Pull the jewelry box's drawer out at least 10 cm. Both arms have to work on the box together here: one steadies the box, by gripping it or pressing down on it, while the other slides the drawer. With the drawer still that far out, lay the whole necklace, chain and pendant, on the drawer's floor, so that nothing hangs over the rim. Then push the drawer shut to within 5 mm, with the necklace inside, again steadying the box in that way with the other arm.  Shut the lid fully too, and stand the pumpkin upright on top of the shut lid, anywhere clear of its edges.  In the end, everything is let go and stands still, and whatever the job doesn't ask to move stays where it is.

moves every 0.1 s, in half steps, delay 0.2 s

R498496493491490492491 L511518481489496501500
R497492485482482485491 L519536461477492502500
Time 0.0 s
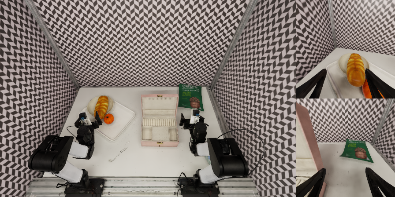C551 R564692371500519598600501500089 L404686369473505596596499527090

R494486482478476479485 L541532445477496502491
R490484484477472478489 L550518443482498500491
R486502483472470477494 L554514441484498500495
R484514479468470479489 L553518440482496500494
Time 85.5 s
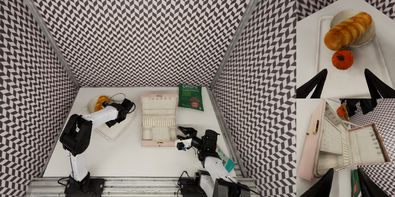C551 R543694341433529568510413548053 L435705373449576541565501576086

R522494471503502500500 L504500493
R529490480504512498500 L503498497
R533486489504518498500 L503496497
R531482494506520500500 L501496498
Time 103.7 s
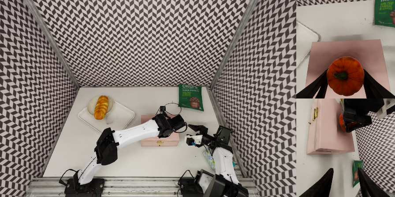C551 R557690341439542567510420559054 L516690352496579561600506499070

L499494502
L499494502
L500496500
L500496500
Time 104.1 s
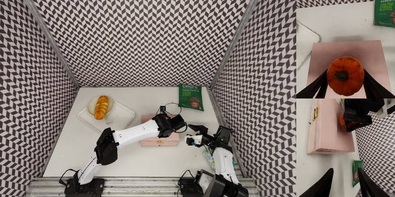C551 R557690341439542567510420559054 L515690352496579562600507498070

L499494502
L499496502
L500496500
L500496500
L500496500
L500496500
L500496500
L500496500
L500496500
L500496500
L500500500
L500504500
L500508500
L500512500
L500516500
L500518497
L500500500
L500500500
hold
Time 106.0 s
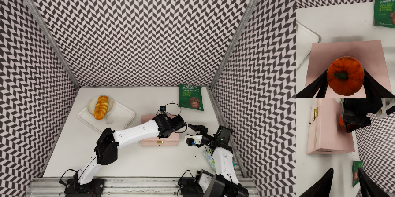C551 R557690341439542567510420559054 L516690352496578562600506499070

hold
hold
L500504497
L500504497500500500519
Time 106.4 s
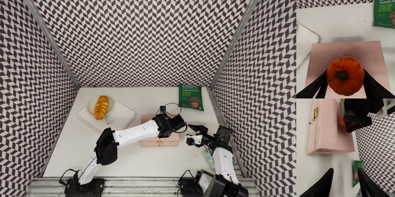C551 R557690341439542567510420559054 L516690352496578562600506499070

L501504498500500500519
L501504498500500500512
hold
hold
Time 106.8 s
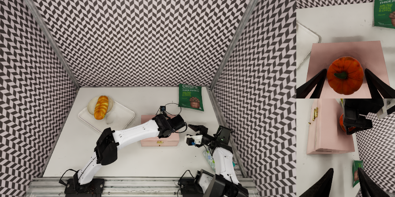C551 R557690341439542567510420559054 L516690352496578562600506499088

hold
L487486478496500507500
L476468457496500515500
L477438437497500513500
L487414422499500507500
L501414433501498498500
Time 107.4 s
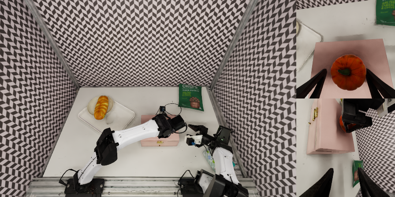C551 R557690341439542567510420559054 L514688350494579561600510498089

L508420450505496491500
L499456476504494495500
L491490489503494503500
L488510495501494508500
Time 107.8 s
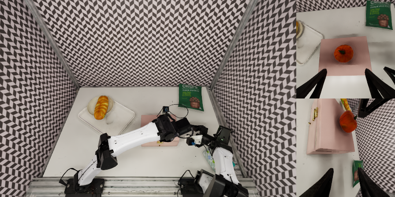C551 R557690341439542567510420559054 L518674340500579562600504496089

L491512498502494507500
L494510498502496507500
L497514500503496505500
L500512500503498505500
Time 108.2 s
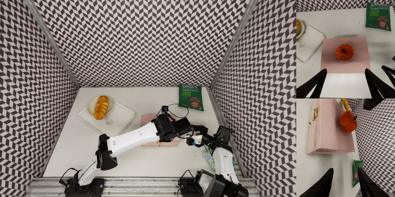C551 R557690341439542567510420559054 L516672339499579561600504497089

L501510498
L501508498
hold
hold
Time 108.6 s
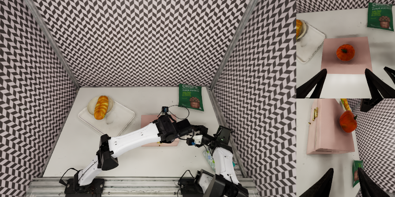C551 R557690341439542567510420559054 L516673339496578562600506499089

hold
hold
hold
hold
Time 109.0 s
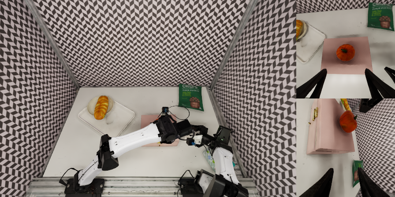C551 R557690341439542567510420559054 L516673339496578563600506499089

hold
hold
hold
hold
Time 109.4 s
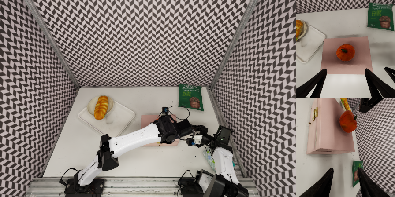C551 R557690341439542567510420559054 L516673339496578563600506499089

hold
hold
hold
hold
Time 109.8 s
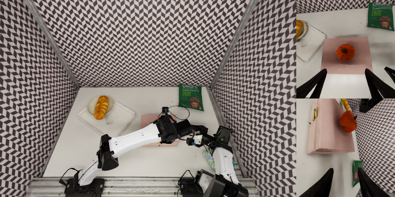C551 R557690341439542567510420559054 L516673339496578563600506499089

done
